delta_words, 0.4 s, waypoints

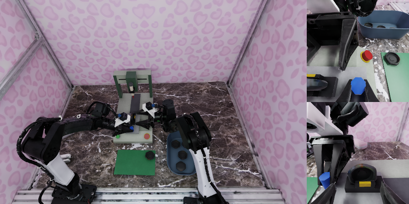R -112 790 518, -100 6 -1, -1 5 100, 68. L -149 803 457, 88 47 0, 0 0 -100, 19. Camera 898, -3 78 62, 100 3 0

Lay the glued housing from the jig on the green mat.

R left 15 up 4 away 8 tipaway 2 cw 1 tipleft 1 open 1 L near 3 tipnear 1 close 5
